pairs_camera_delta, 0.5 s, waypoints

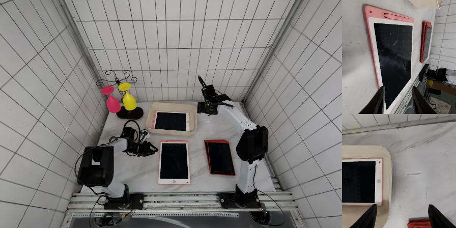R 222 -24 921, 1 15 99, 100 9 -3, 71. L -99 227 866, 84 29 46, 54 -51 -67, 36. Camera 892, -1 -63 -77

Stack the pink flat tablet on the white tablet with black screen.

R: position x=-56 y=+12 z=+42 rotation rx=-2.1 ry=+1.4 rz=-0.1 grip=-1 | L: position x=-8 y=-71 z=+23 rotation rx=+4.1 ry=-17.2 rz=+4.1 grip=+7
